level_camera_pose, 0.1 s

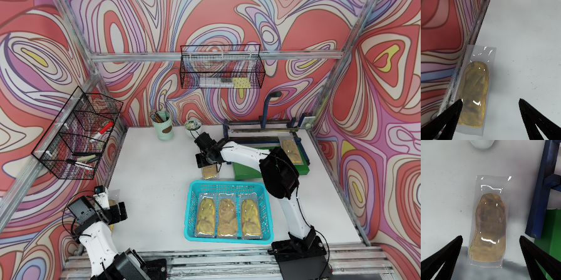R -11 804 571, -13 87 48, 96 -1 27, 92. L -409 793 310, -18 80 57, 96 1 29, 92. Camera 880, -1 75 66, 100 1 0
R497701393487587548596499527092 L398698328482580557596501529092

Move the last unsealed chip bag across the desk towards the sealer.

L393699327483577561596500527092
